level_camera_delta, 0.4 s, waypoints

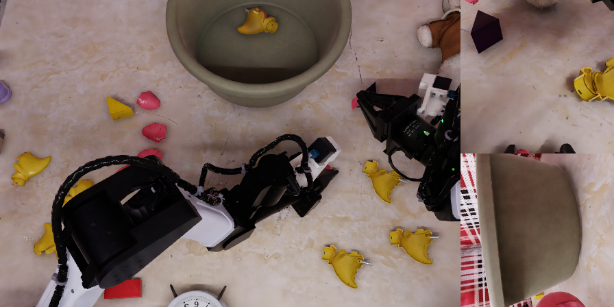R 199 743 410, -59 26 76, 17 97 -19, 8. L 138 830 319, 76 40 51, 56 0 -83, 31. Camera 850, -4 92 39, 100 4 0

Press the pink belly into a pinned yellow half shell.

R498502500502499501495 L498511501501499499494
